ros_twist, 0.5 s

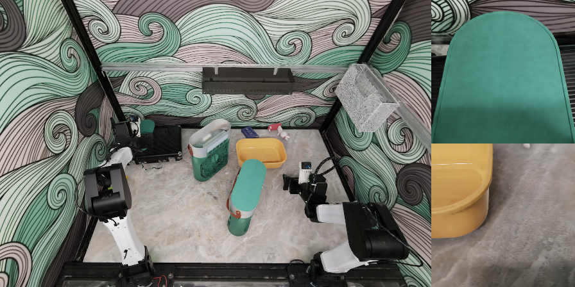R 381 -302 67, 89 3 -45, 2 -100 -1, 93. L 550 412 135, 81 1 -59, 2 -100 0, 88. Camera -120 62 884, 65 0 -76, 0 -100 1

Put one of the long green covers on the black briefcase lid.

right_twist: {linear: {x: 0.000, y: 0.000, z: 0.000}, angular: {x: 0.00, y: 0.00, z: 0.00}}
right_gripper: {position: 0.093}
left_twist: {linear: {x: 0.003, y: 0.019, z: -0.052}, angular: {x: 0.01, y: 0.00, z: 0.07}}
left_gripper: {position: 0.083}
